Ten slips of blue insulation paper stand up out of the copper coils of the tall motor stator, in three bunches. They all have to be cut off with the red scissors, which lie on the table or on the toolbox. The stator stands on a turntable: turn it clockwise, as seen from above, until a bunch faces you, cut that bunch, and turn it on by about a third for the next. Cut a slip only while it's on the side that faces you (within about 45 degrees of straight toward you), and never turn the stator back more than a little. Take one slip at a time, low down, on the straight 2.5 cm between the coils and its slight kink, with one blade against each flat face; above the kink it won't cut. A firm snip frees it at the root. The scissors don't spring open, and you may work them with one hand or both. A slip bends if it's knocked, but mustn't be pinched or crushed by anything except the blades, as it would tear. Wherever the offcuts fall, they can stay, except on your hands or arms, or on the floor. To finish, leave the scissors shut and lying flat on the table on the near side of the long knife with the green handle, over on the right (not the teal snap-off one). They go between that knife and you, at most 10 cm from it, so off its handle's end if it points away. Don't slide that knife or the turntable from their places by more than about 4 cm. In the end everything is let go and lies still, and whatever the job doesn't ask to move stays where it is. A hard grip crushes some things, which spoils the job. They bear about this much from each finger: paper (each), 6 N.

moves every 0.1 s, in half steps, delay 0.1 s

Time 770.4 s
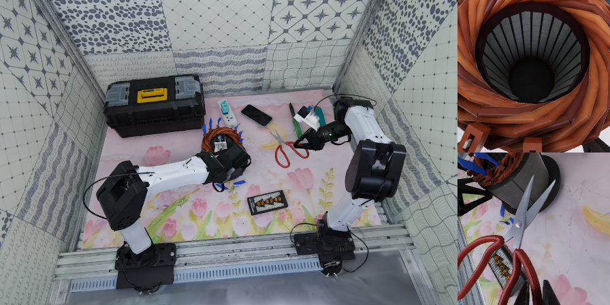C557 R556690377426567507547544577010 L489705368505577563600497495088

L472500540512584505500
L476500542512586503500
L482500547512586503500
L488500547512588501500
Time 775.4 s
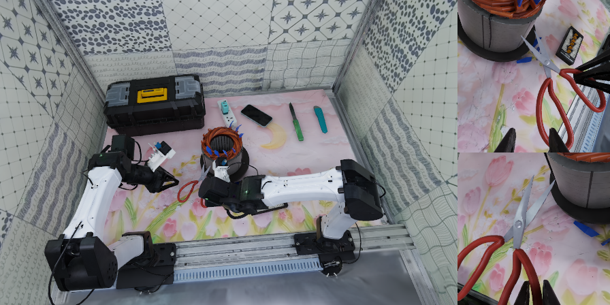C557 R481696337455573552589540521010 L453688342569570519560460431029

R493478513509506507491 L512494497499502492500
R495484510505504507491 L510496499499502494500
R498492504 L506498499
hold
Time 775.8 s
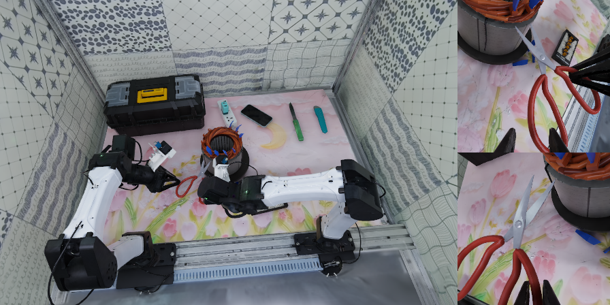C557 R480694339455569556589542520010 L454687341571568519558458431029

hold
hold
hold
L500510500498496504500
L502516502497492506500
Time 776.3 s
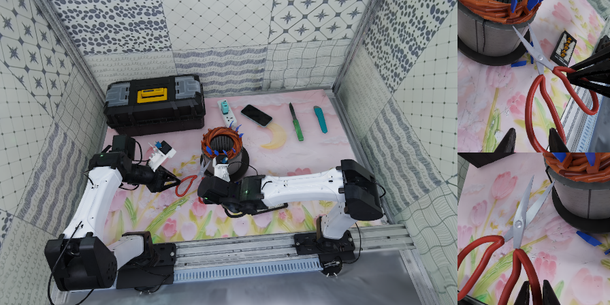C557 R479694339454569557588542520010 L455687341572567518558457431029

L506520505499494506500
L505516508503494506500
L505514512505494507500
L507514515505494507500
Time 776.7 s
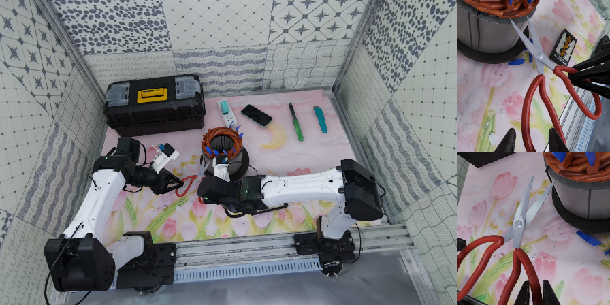C557 R479694339454569557588542520010 L457691341572568517559455433029

L512514519505496507495
L516514525505496507495
L510512525505496507489
L504512522505494507491
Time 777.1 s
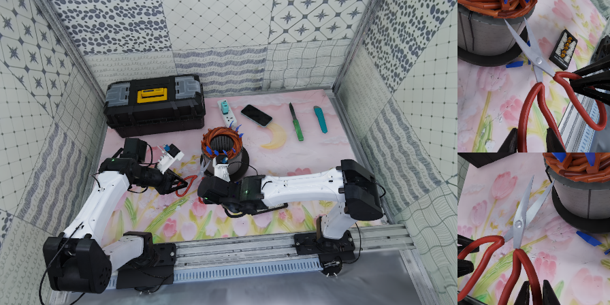C557 R480694339454569557588542520010 L461693342572568517558455432021

L496510518505494507480
L495506514505494507484
L497502512508498505488
R497500506 L499496510510502503489
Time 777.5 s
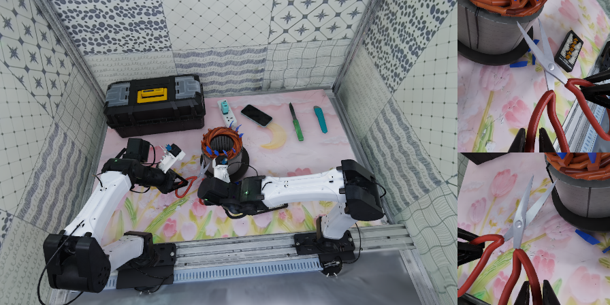C557 R480694338455569556589540522010 L460694343569570518562455436011

R498500504 L499496510510504503490
L499496508510504503490
L499494508510504503490
L499492506510504501490
R490494503500512500491 L492488519510522499491
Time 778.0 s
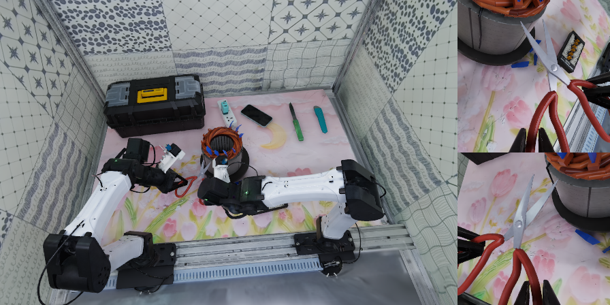C557 R480694338455569556589541522010 L460694343569570519562455436011

R481488506500522498491 L483482531510540497491
R483488509500522496491 L486480527508536495491
R490494505500516496491 L489486511508524497491
R496498496500506496491 L495488493506512499491
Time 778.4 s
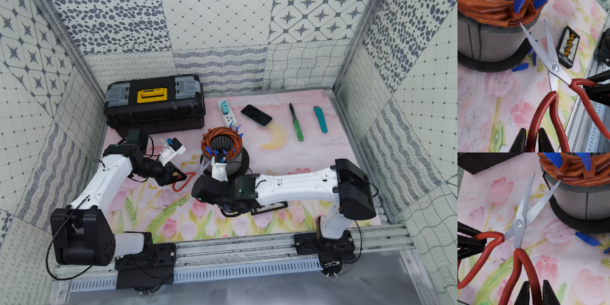C557 R478692340459569559590541514010 L459693347572568510552456427010

L496490496504506498491
R500500504502504496492 L496490500504504498491
R501500506503504494492 L498490500
R501502506503502494492 L498492500
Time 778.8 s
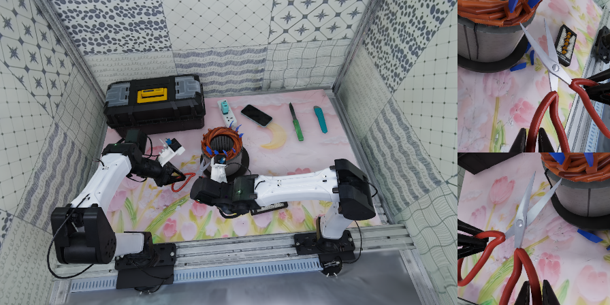C557 R477691339459569559590542513010 L458693347573568509550456425010

R504506504503502494492 L498496500
R504510502
R504510500
R504510500
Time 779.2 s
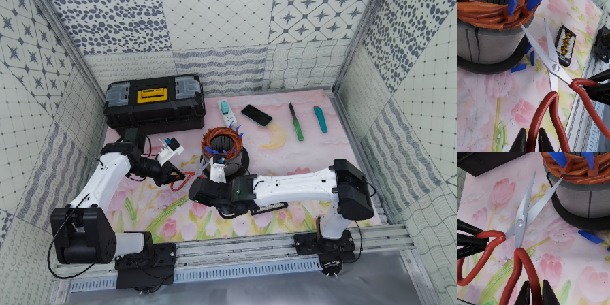C557 R477691339459569560590542513009 L458692347573567510549457424010

R504510500
R506510501
R506508501
R506508501
R506508501
R506508501
R506508501
R504508500
R506508501
R506508501
R506508501
R506508501
R504506500
R504506500
R516508520493494505492 L513502515493490505491
R527508539487490513492 L523506530487480513491
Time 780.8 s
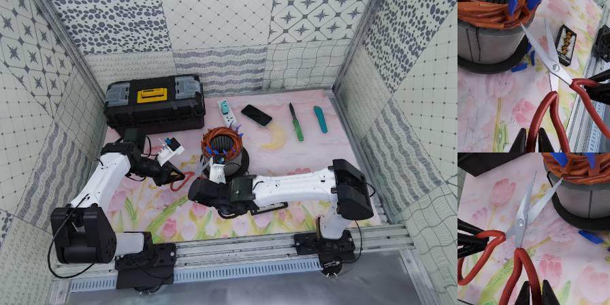C557 R477691340459569560590542512009 L458693348572568510550458424010

R532506547489490511492 L530504543487480511491
R528498549491492507492 L528500547492484505491
R511498531496506504492 L519500530496478502491
R501498514498520502492 L515500509498470500491
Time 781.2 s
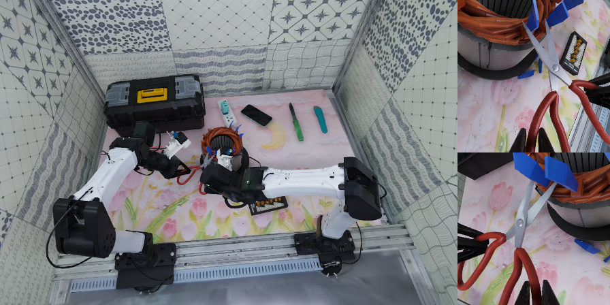C557 R481693348455570556588547511009 L463693355568572512558457431010

R471480507501528514492 L526496480493472493491
R445460509503532528492 L536492461487474485491
R445452511505526533492 L540490459487486483491
R443446511505516539492 L544490458484498478491
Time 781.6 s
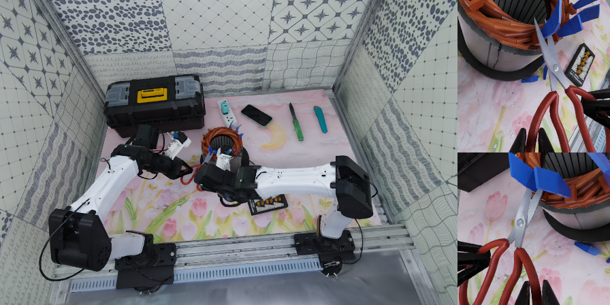C557 R480693348463570562588547501009 L464693353564573522569458441010

R443444511504512541492 L544488460484504476491
R441442511504512541492 L542486462484506476491
R450446502503508532492 L525482464487504483491
R459450492502504524492 L509476467491504487491
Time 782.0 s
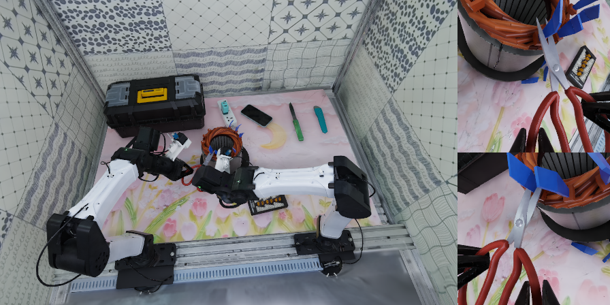C557 R480693348465570562589545500009 L464693353564573523569458441010

R458460470500504518492 L494478453493502489491
R462470450499504514492 L479480444497500494491
R485484444499492510492 L490490437498494496491
R516498451497480506492 L509502443498488496491
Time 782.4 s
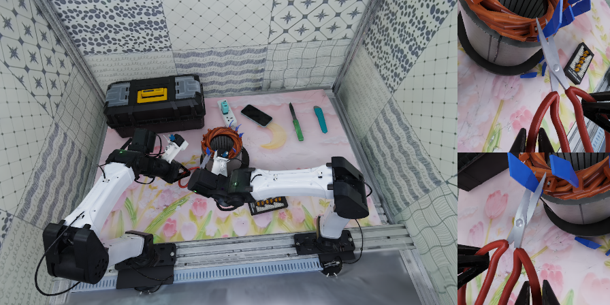C557 R477691343463570562589545502009 L461691348563574524570459442010

R551504466498460504492 L538508453498482496491
R574500478498444504492 L557506465499476494491
R579496493500438502492 L562502477501474492491
R570496502500438502492 L555502487503472492491
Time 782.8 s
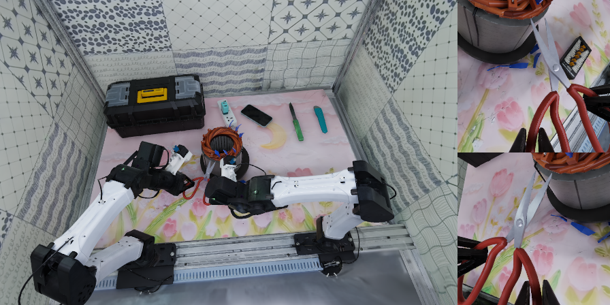C557 R488693336449571549585546523009 L469693339561575526574458447010

R549494508502452504492 L541500496505476494491
R536494507502462504492 L530500499507480495491
R518494506502478504492 L516498503507486495491
R508492503502488504492 L507498507507492495491
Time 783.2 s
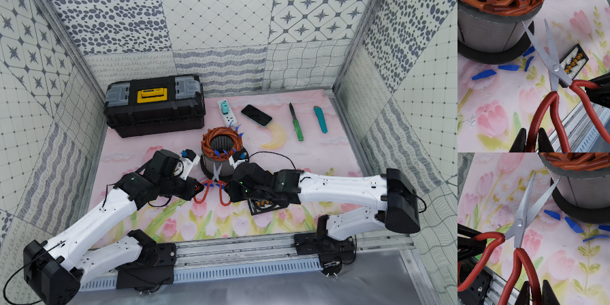C557 R495693337439571535578547541009 L474694337559575531578457455010

R502492502502496504492 L505496508506496497491
R502490502 L505496508508496497491
R502490502 L505494508508496497491
R502490502 L505494508508498495491
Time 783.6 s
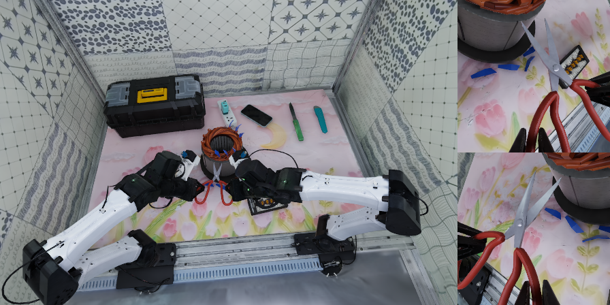C557 R495693337438571533577547542009 L475694337558575532579457456010

R500490502 L503494508508498497491
R500490502 L503494508506498497491
R498490502501502506492 L501494510506498497491
R498490502501504506492 L501494510504498496491
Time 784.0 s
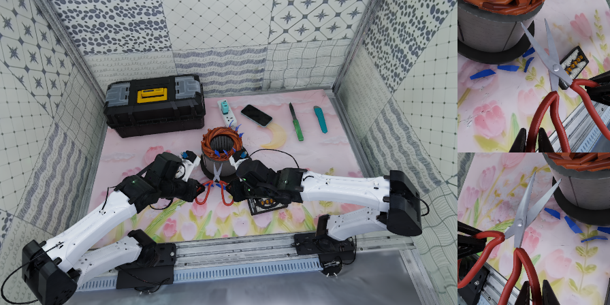C557 R496694337438571533577546544009 L475694337559574533578457455010

R496490502499504506492 L501494510
R496488502499504506492 L501492508
R496490502500504504492 L501492508
R496490502 L499494506
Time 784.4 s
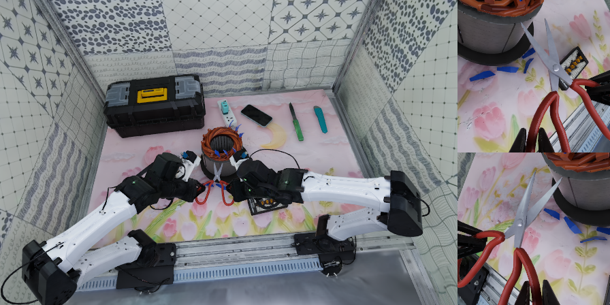C557 R496693338438571534577546544009 L475694337559573533578457454010

R496492502 L500494504
R496492502 L500494504
R496492500 L500496504
R496494500 L500496502
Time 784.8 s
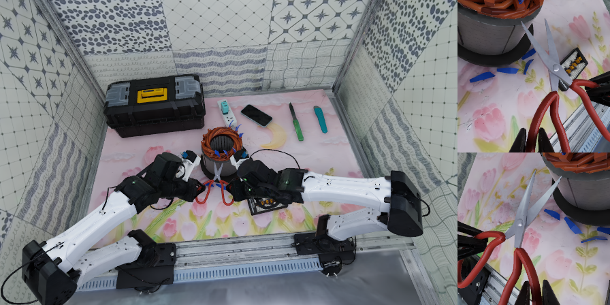C557 R496693338438570534577547542009 L475694338560573534578457454010

R496494500
R498496500
hold
hold
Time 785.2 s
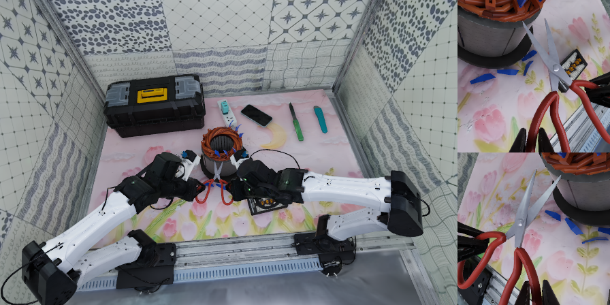C557 R496692338438570535577548542009 L475693338560572534578457454010

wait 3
R504500520500494500492 L506502519500496502491
R510502543500490502492 L511500539500492502491
R509502557500492502492 L511500555500492502491
R503500558 L507498561502494502491
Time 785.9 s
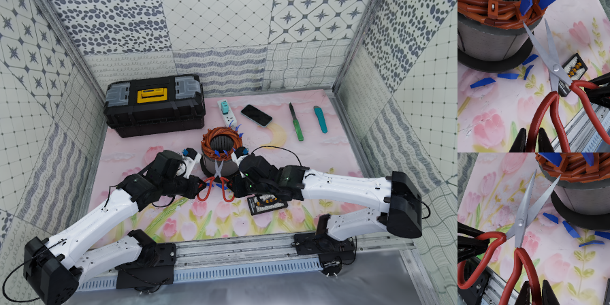C557 R497692343437570534576548543009 L477693343560572536579457456010

R493500537502508502492 L505500539500484504491
R484502519502520502492 L506500519500474504491
R461482505501524514492 L528486504501472494491
R442462503502526524492 L546472502501474484491
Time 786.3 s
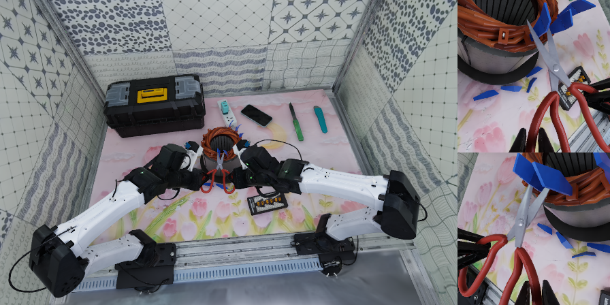C557 R497692347440570539579549536009 L479693347556572541582456464010

R436454502503516530492 L548466502504484480491
R431446504505506535492 L552462503506496476491
R434446502505500535492 L550460502506502474491
R432444502503498534492 L550458502506502474491
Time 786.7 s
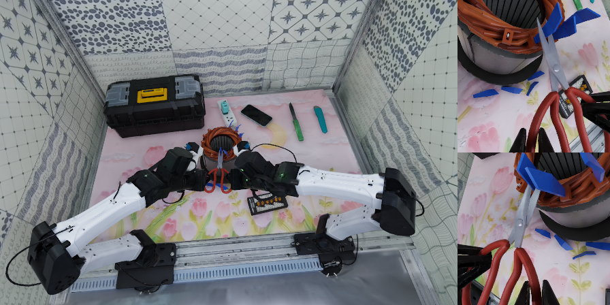C557 R496692347443569544582548531009 L479693347553572545585457469010

R446452493502498526492 L537462493504502482491
R463458485500496520492 L521466486503500488491
R473470463499498514492 L511476463503498492491
R483484442497500508492 L503486442500496498491
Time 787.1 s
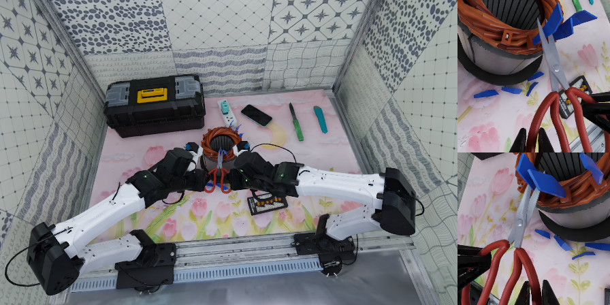C557 R496691345443569544582547532009 L479691345552572546585458470010

R506496450498488504492 L513498445500492500491
R531510469496478502492 L526510460498486502491
R555518491496458502492 L546518480498480502491
R570520508496442500492 L559520493498478502491
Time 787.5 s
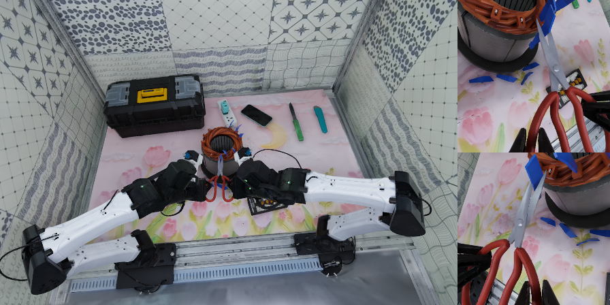C557 R500690339439569538579548539009 L483691337550572548586457473010

R570518520500436500492 L560516501500476502491
R563514520502434500492 L554512503500478504491
R547516510504442500492 L539514495499484506491
R536516505504452500492 L529514493499488506491
